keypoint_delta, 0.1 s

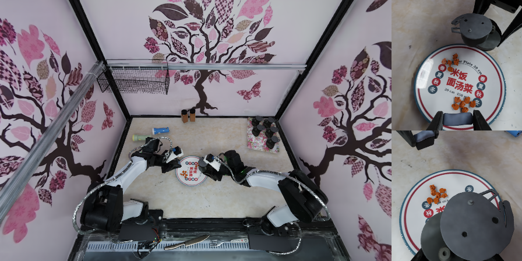R 69 807 386, -78 55 31, 37 1 93, 55. L -88 772 400, 75 64 19, 26 -2 -96, 29. Camera 903, 1 78 63, 100 -1 0

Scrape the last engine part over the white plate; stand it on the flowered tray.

R541503514541506594529506507 L494508513452542506472540450
